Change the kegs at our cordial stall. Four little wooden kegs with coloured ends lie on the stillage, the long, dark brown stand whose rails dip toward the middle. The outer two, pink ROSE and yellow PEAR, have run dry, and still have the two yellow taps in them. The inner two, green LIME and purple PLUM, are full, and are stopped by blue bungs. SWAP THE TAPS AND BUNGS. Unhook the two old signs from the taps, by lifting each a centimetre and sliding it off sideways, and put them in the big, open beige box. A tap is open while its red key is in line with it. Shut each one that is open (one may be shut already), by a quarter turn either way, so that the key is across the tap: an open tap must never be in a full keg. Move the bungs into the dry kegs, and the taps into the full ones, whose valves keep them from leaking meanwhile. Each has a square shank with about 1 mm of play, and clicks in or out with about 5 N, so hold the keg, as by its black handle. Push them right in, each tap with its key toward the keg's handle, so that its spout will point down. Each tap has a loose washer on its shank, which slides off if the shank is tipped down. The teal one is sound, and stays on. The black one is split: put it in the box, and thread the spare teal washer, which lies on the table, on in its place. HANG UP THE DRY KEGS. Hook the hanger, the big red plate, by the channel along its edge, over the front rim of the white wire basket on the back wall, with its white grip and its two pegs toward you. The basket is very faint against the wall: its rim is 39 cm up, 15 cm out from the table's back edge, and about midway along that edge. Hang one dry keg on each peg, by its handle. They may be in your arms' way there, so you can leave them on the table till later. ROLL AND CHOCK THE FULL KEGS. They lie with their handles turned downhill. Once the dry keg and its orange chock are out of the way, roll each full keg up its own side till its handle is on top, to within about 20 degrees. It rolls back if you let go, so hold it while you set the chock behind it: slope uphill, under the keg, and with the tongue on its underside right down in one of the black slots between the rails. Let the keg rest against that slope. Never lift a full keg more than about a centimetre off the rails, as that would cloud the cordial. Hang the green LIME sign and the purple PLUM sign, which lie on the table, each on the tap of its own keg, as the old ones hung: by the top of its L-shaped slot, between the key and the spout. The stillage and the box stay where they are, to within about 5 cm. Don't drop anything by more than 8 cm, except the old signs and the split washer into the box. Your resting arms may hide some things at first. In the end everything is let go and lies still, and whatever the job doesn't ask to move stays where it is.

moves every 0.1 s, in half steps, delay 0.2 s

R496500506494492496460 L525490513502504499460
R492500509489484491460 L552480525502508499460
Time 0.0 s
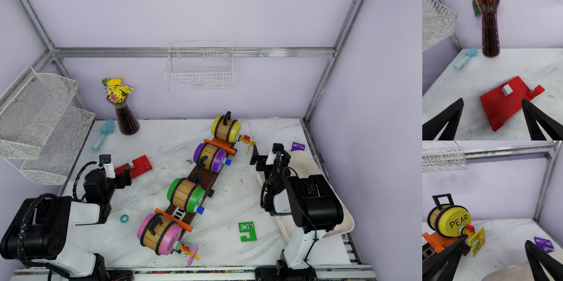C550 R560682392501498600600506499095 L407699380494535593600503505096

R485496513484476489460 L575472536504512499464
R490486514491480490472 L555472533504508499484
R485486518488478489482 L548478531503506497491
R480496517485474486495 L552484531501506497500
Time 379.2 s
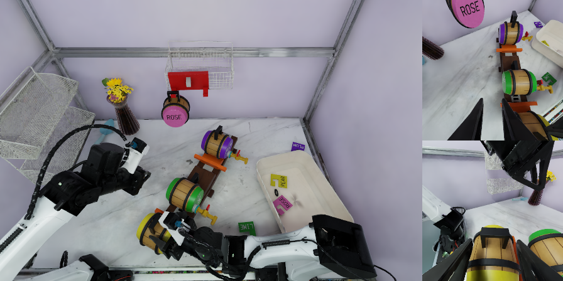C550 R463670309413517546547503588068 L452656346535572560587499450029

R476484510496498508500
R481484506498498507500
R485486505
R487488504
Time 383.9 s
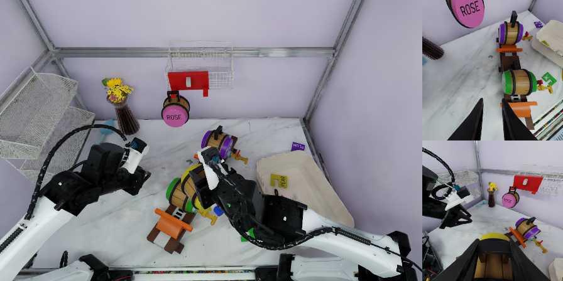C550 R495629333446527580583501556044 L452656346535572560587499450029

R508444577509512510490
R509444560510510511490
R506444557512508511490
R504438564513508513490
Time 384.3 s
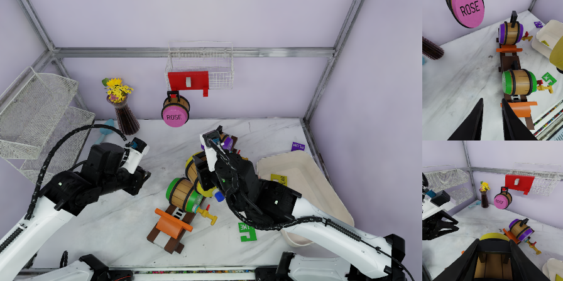C550 R497629347454530584588500548044 L452656346535572560587499450029

R503436581514512512490
R506438563515510514490
R503436562517510513490
R502434565517510513490
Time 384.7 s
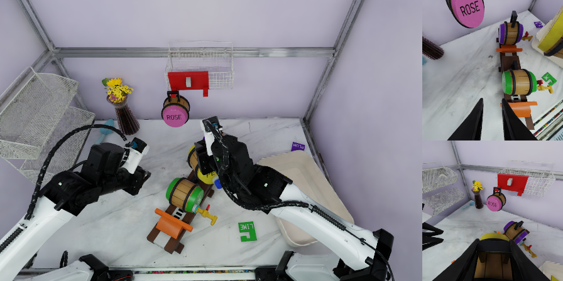C550 R498629356459532585590500543044 L452656346535572560587499450029

R502428583519514513490
R505432566519512513490
R504434564518514511490
R503434568518514511490
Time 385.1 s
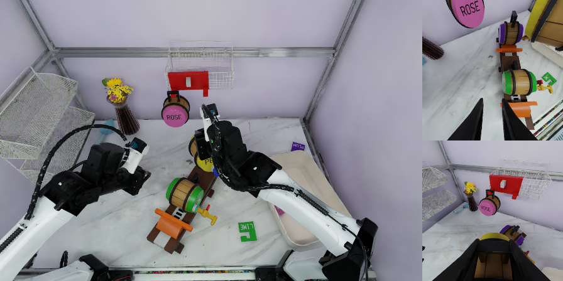C550 R498630370466533588593499536044 L452656346535572560587499450029

R505432585520520510490
R509438566518516509490
R511444566518520509490
R514440569519524506490
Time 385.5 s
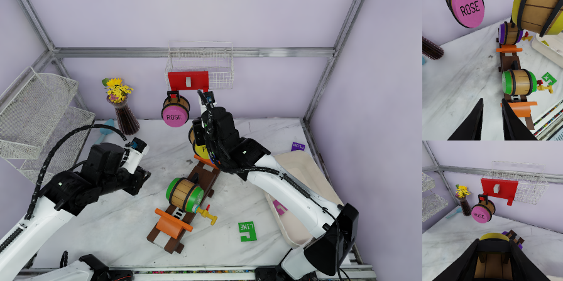C550 R497629381472533590595499530044 L452656346535572560587499450029

R517440585519530506490
R520446567516526505490
R520464561516522505490
R519476559515520506490
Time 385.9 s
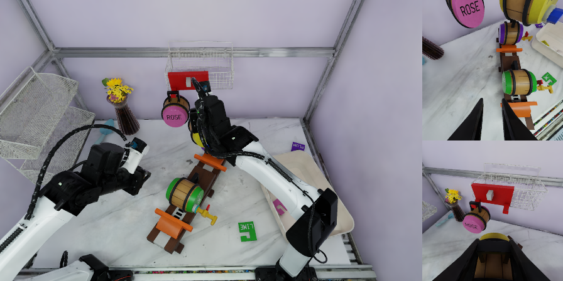C550 R496628392479532593597498523044 L452656346535572560587499450029

R513482565515516506490
R507486572518512509490
R504480564518508511490
R501468554521506512490
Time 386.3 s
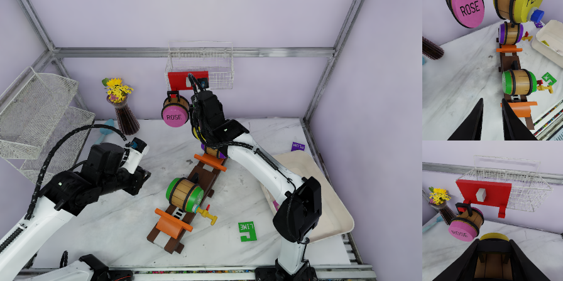C550 R496636403487535593599495515044 L452656346535572560587499450029

R498454545523502512490
R499448530520502510490
R500450527520502510490
R502452525520502508490
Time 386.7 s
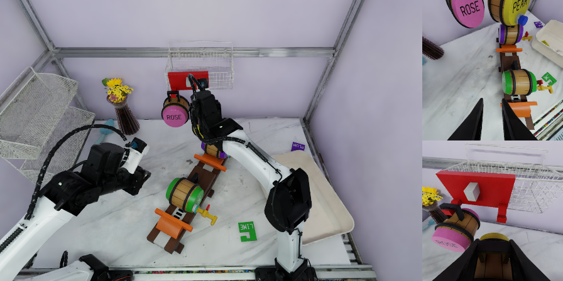C550 R496640409489534593599496514044 L452656346535572560587499450029

R502454527520502508490
R502456527517502507490
R502456527517502507490
R504454524517502507490
